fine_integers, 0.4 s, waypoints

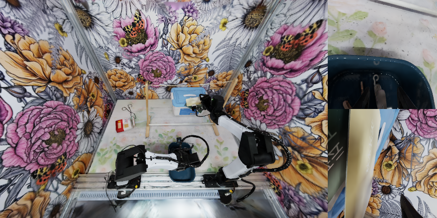R 517 -247 246, 96 17 -23, 14 42 90, 52. L 180 -75 55, 68 -19 -71, 0 -97 25, 41. Camera -67 58 795, 65 -1 -76, -1 -100 0
51714,-24690,24565,9089,16839,9433,5169,17991,-7531,5515,27034,1350,10511,4120

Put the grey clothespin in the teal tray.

51910,-26626,25527,9133,16808,9450,5182,17033,-7273,7678,27038,1359,10520,4224
